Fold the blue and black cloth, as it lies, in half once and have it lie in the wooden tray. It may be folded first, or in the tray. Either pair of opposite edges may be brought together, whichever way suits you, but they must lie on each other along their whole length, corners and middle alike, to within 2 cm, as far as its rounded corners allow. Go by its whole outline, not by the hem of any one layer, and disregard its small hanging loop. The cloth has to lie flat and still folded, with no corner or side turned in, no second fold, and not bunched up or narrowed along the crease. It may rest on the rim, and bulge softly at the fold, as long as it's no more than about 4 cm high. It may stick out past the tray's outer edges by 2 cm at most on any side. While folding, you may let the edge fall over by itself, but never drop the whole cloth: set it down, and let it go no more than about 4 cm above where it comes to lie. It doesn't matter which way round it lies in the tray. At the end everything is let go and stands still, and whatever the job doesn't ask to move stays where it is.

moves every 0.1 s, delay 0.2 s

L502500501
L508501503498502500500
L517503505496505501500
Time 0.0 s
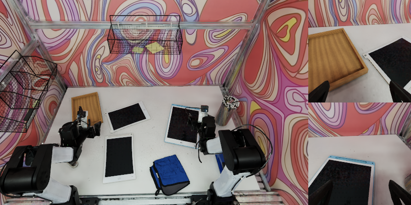C550 R564692391502531595600502497091 L417694380513539591599496487091

L528505508494508501500
L538505512492511502500
L547507511489513503500
L555509507486515504500
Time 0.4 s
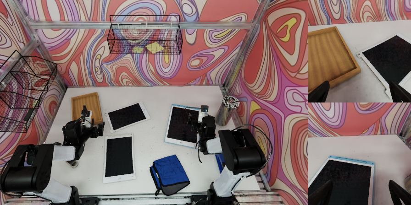C550 R564692391502531595600502497091 L423695381519543589598496481091

L561511501484517506500
L566514494482518508500
L570516486481520510500
L571516477481521512500
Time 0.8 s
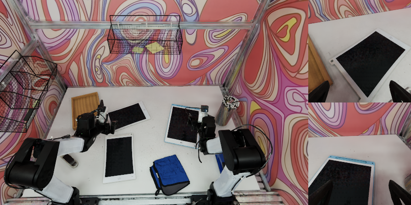C550 R564692391502531595600502497091 L443695384533552579593496464091

L571514468480521514500
L568512460481522515500
L564510452482522517500
L557509446482522518500
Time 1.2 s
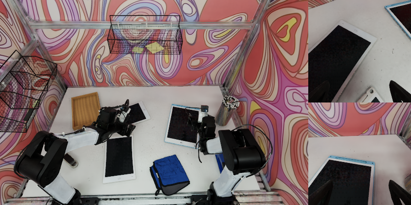C550 R564692391502531595600502497091 L469696378545567560582497442091

L549508441483521519500
L541506438485521520500
L532504437487520520500
L525502439489519519500
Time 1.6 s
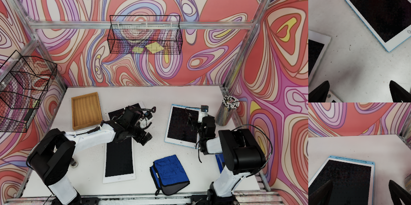C550 R564692391502531595600502497091 L494695360547581535562498421091

L517501444490517518500
L511500451492514517500
L505501459494512516500
L500501468495509513500
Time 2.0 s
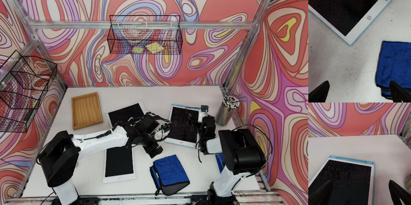C550 R564692391502531595600502497091 L505693342540589519544499410091

L496502479496506510500
L494502489497503507500
L495502496498501505500
L496502498499501504500
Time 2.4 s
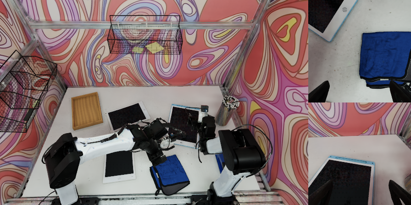C550 R564692391502531595600502497091 L507693334534593513537499407091

L498501500499500503500
hold
hold
hold
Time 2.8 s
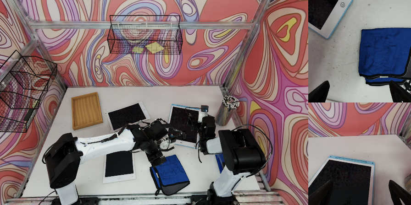C550 R564692391502531595600502497091 L506693333532594512537499407091

hold
L499505500500500501460
L500510500500500500460
L500523501500500500468
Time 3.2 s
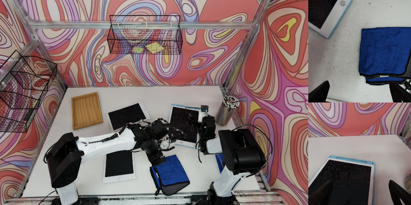C550 R564692391502531595600502497091 L506693333531594512537500407072

L500533501500500500488
L499532500500500500494
L500529500
L503523502
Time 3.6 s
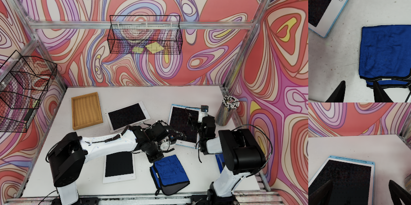C550 R564692391502531595600502497091 L506699333530595511537500407040

L503521502
L502517501
L500516501
L500514501
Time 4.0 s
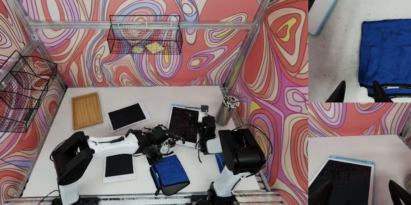C550 R564692391502531595600502497091 L506706333530595511537500407040

L499515500
L498515499
L498514499
L498514499
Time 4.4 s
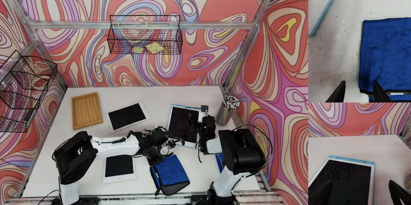C550 R564692391502531595600502497091 L506709334531594512537500407040

L498514499
L498512499
L498509499
L498507499
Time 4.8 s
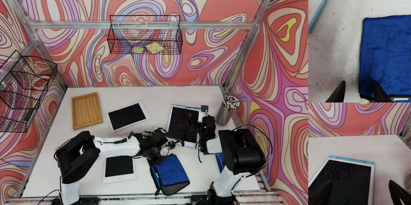C550 R564692391502531595600502497091 L506711334531594512537500407040

L497506499
L497507499
L497506498
L497505498
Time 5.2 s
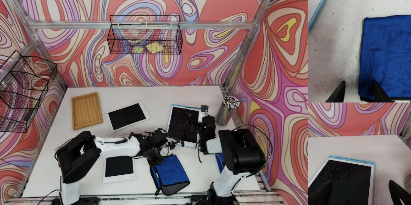C550 R564692391502531595600502497091 L507712334531594512537500407040

L497505498
L497505498
L497505498
L497505498
L497505498
L497505498
L497505498499500501460
L497505498499500501460
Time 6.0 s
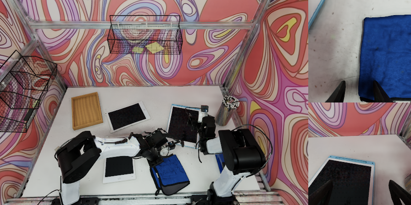C550 R564692391502531595600502497091 L507712334532594512537500407040

L493505503502498503482
L492505502500498503492
L493505502500498503492
L493505501500498503492
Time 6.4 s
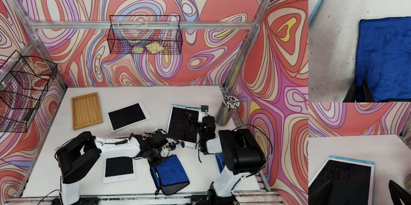C550 R564692391502531595600502497091 L508712333534593512535499406008

L493500502500499503492
L493495502500499503492
L493482503500499503492
L494469504
L496455501502498503492
L502443497503498500492
L511434492505499497492
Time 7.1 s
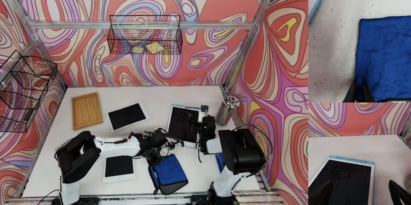C550 R564692391502531595600502497091 L505712334528595511537500407009

L516431488507498495492
L516442486506499495492
L512453488504498495492
L509464493503498495492
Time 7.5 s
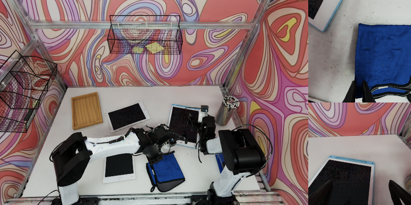C550 R564692391502531595600502497091 L505698332523596517538507408009

L509469496502499494492
L511471497502500492492
L513471498502500491492
L514471498502500490492
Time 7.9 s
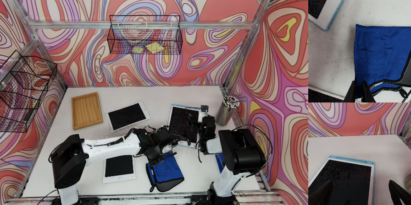C550 R564692391502531595600502497091 L504697331519596518540509409009

L514471498502501490492
L513473498501501491492
L512480498501501493492
L507491497500501496492
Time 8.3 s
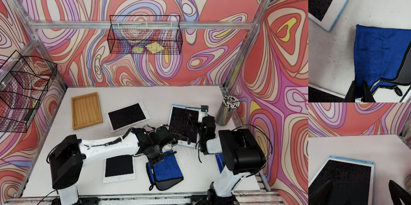C550 R564692391502531595600502497091 L505693331523595520541509409009

L502501497
L500504498
L500504499
L500504500
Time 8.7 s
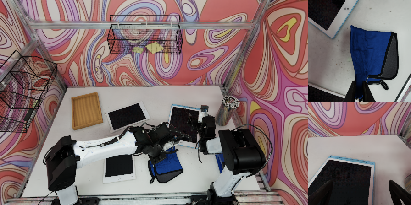C550 R564692391502531595600502497091 L508688331527594521540508409009

L499504500
L499504500
L499504500
L499502500
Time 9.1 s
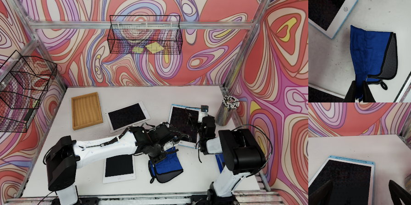C550 R564692391502531595600502497091 L508689331528594520540508409009

hold
hold
L503501495502499502492
L506500490504498503492
L513502477507498504492
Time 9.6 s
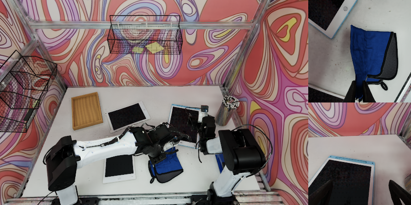C550 R564692391502531595600502497091 L508689331528594520540508409009

L516504470510497506492
L513505477509496505492
L512512480510495506492
L511516484511494506492
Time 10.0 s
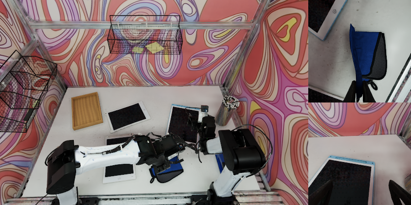C550 R564692391502531595600502497091 L513689319526593525537514408009

L510516487511494506492
L511518489510496505492
L509517494509496503492
L508516499509496502492
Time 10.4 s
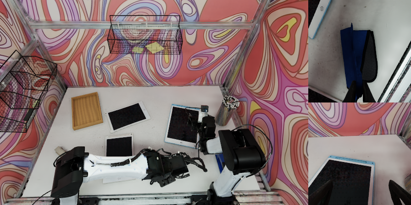C550 R564692391502531595600502497091 L515694312521593532537522410009

L507515500508496502492
L505515500507497502492
L503514501506497503492
L502513502506498503492
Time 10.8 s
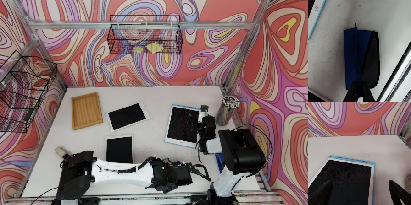C550 R564692391502531595600502497091 L518698309519591537539528412009

L501514503506498503492
L501514502505498503492
L500516502505498503492
L498515502505498504492
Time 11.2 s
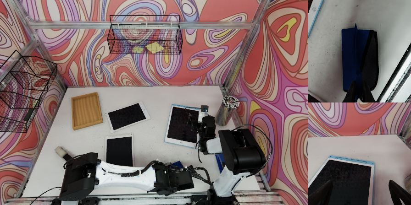C550 R564692391502531595600502497091 L519700309519590540539530413009

L497513503504498504492
L497511504504499504492
L497510504503499503492
L496510504503499504492
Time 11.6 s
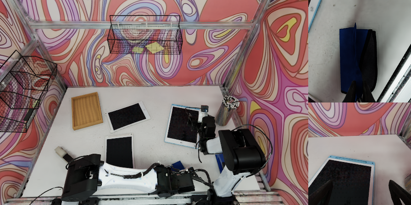C550 R564692391502531595600502497091 L520701308519589541539531414009

L496509504503499504492
L496509504503499504492
L496508504502499503492
L497507503
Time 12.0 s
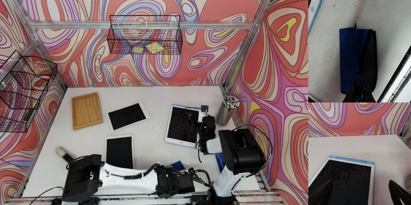C550 R564692391502531595600502497091 L520702308519588543539533414009

L497507503
L497507503
L497506503
L497506502
L497506502
L497506503
L497506502
L497506502
L496506502
L500506500501500501528
L503506498501500499528
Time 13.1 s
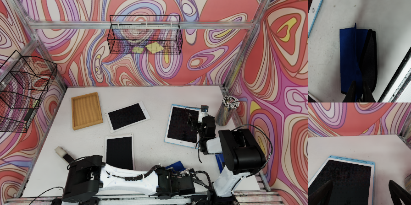C550 R564692391502531595600502497091 L520702308519588544539534414009

L506506497502501498520
L506505495501501497500
L508505491500502496500
L509505490499502495500
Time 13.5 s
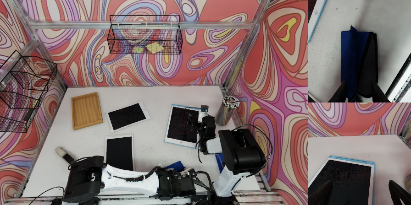C550 R564692391502531595600502497091 L521702309519586548540537416035

L510504488499503495500
L511504487499503494500
L511503489498503494500
L509502492498502495500
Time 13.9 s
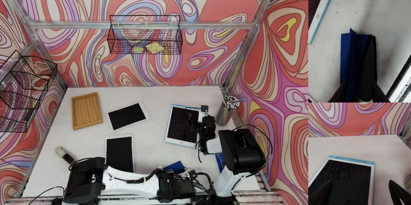C550 R564692391502531595600502497091 L522703308522584549540538417035

L507500496498501496500
L505499497498501497500
L503498497
L503497497
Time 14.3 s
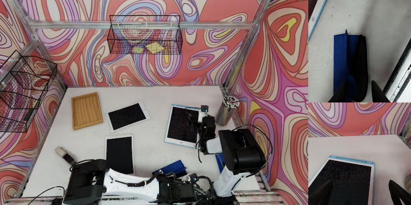C550 R564692391502531595600502497091 L524704306525584549540537416035

L502497497
L501496498
L501496498
L501495499
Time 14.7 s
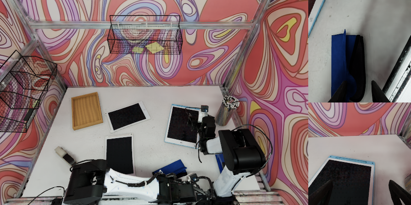C550 R564692391502531595600502497091 L524705305526584548540536415035

L500495500
L500495500
L500495500
L500495500
L500491500
L500487500
L501483500
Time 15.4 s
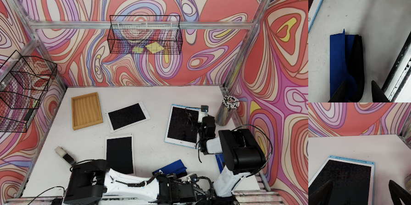C550 R564692391502531595600502497091 L524705305526584547539535415035

L502480500
L503482500
L505484500
L505487500
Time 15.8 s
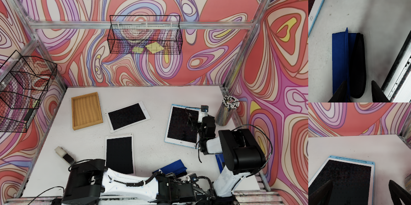C550 R564692391502531595600502497091 L523704305525585547539536415035

L506488500
L506488500
L507488500
L506490500
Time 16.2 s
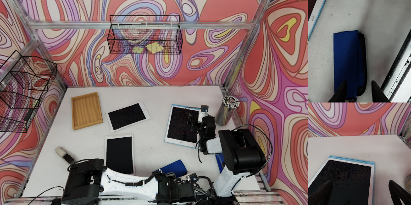C550 R564692391502531595600502497091 L523702305525585547539536415035

L503493500
L501497500
hold
hold
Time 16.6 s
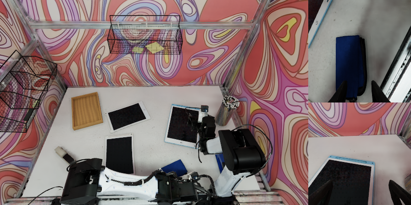C550 R564692391502531595600502497091 L525700305527584547540535415035

hold
L501505502
L502509503500499500500
L504517506500498500500
L506525508500497501500
L504526508500497501500
L502531507500497502500
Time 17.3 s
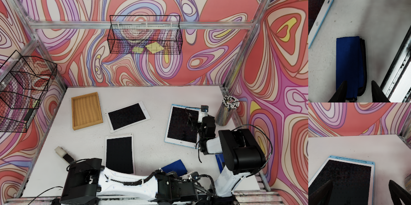C550 R564692391502531595600502497091 L525700305528584547540534415035

L501530505
L500528504
L497530504500498503500
L494532504500498504500
